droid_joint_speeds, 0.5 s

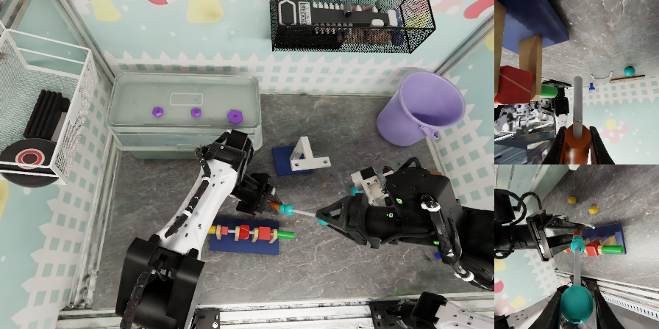R joints 45 77 78 -52 -17 76, 220 -23 255, 23 62 -74, -34 -66 -66, 30. L joints -21 107 82 -67 53 -82, 273 60 141, -28 -74 -61, 90 -42 10, 18. Camera 127 179 750, 40 -8 -91, -4 -100 7

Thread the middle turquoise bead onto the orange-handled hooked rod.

[0.01, 0.04, -0.02, 0.07, -0.01, 0.02, 0.50, 0.00, 0.00, 0.00, -0.01, -0.01, -0.01, 1.00]
